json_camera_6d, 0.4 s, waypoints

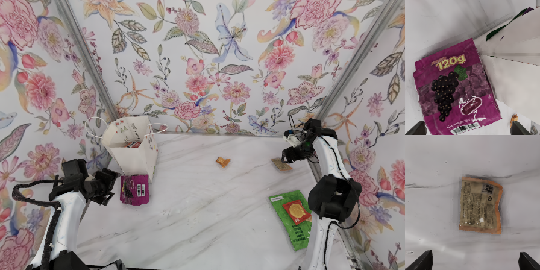R 432 114 891, -10 47 88, 95 -21 23, 80. L -359 200 742, 14 13 98, 31 -95 8, 79. Camera 834, 0 -69 -72
{"right": {"position": [0.432, 0.114, 0.891], "rotation": [-0.293, -0.859, 0.421, 0.951, -0.213, 0.226], "gripper": 0.080}, "left": {"position": [-0.359, 0.200, 0.742], "rotation": [-0.940, -0.294, 0.171, 0.311, -0.947, 0.081], "gripper": 0.079}}

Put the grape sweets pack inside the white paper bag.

{"right": {"position": [0.432, 0.115, 0.890], "rotation": [-0.293, -0.859, 0.420, 0.950, -0.214, 0.226], "gripper": 0.081}, "left": {"position": [-0.361, 0.221, 0.767], "rotation": [-0.974, -0.054, 0.221, 0.083, -0.989, 0.125], "gripper": 0.080}}
